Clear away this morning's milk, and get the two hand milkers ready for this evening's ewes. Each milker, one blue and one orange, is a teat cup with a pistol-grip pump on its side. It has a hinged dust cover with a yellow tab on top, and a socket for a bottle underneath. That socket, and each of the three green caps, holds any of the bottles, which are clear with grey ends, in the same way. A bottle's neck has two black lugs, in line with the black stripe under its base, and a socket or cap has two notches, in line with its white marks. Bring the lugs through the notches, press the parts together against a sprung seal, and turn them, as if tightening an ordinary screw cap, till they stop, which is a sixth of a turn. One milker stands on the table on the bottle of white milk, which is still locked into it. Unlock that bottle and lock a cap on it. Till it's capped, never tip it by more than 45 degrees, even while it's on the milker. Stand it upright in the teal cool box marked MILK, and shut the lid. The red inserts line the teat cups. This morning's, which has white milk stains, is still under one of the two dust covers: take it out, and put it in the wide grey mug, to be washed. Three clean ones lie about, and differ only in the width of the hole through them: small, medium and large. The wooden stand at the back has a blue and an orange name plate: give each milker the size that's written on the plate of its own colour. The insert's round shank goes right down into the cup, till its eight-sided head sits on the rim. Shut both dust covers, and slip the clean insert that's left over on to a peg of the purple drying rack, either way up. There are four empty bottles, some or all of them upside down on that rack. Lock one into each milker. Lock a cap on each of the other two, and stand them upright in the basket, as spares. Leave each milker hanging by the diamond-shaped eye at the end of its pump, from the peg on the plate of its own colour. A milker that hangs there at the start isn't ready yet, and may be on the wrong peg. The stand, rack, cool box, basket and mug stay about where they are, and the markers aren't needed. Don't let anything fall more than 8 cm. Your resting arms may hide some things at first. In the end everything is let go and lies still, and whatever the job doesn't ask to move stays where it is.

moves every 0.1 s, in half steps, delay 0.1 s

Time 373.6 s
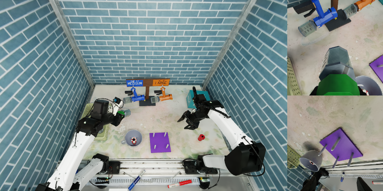C550 R565675340456589508567539436056 L467654349541569559587491451046

R602554469496494456500 L443508506472504531490
R602552469496494456500 L441512506469504531490
R600550470494494458500 L441516506467504530490
R602550469494496458500 L436520504465506530490
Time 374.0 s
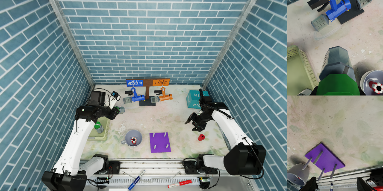C550 R579681339470595509570528435056 L459652356530579554588499452046

R603548470494496458500 L435524503463506528490
R602548472494496458500 L434526501462506527490
R599546475496496459500 L429534500459504524490
R595546473496498462500 L428540499456504524490
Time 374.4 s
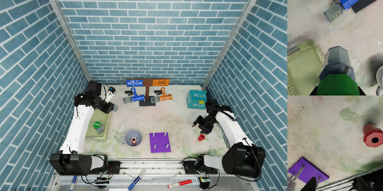C550 R593687336486599508571516432056 L448652363519587545588506452046

R585540475494498466500 L434542493458504520490
R566532476494498472500 L434548490455504517490
R549526476493498479500 L432552486453504516490
R537526475492498483500 L434552484453504513490
